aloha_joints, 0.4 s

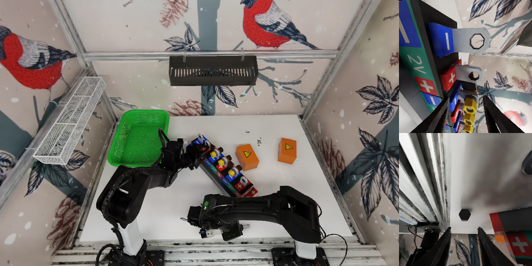R joints 75 111 77 -80 13 -25, 105 -69 58, 10 -45 -89, 98 22 0, 42. L joints -23 102 47 38 31 -80, 401 39 135, 54 -79 -28, 17 -22 96, 54. Camera -111 72 887, 64 -1 -77, -2 -100 0
[-0.395, 1.787, 0.816, 0.662, 0.548, -1.403, 0.60, 1.317, 1.943, 1.350, -1.391, 0.225, -0.440, 0.46]

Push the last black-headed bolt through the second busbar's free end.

[-0.436, 1.822, 0.858, 0.674, 0.481, -1.421, 0.60, 1.317, 1.943, 1.350, -1.391, 0.225, -0.440, 0.46]
